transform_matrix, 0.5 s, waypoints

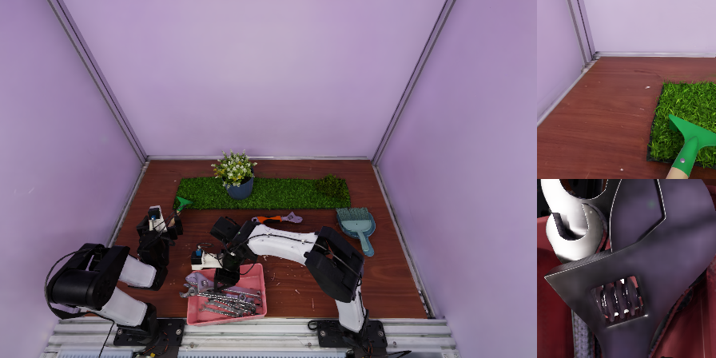R 122 101 89, -37 48 -80, 92 10 -38, 33. L 344 335 115, 95 28 -14, 27 -96 -12, 93. Camera -132 -65 886, 65 1 -76, 1 -100 -1
right matrix: 0.103 0.922 -0.373 0.122 0.873 0.096 0.477 0.101 0.476 -0.375 -0.795 0.089; gripper: 0.033
left matrix: 0.164 0.268 0.949 0.344 -0.078 -0.956 0.284 0.335 0.983 -0.121 -0.136 0.115; gripper: 0.093

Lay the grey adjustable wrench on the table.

right matrix: 0.110 0.915 -0.388 0.119 0.888 0.085 0.452 0.099 0.446 -0.395 -0.803 0.080
left matrix: 0.163 0.268 0.949 0.344 -0.078 -0.956 0.284 0.335 0.983 -0.121 -0.135 0.115
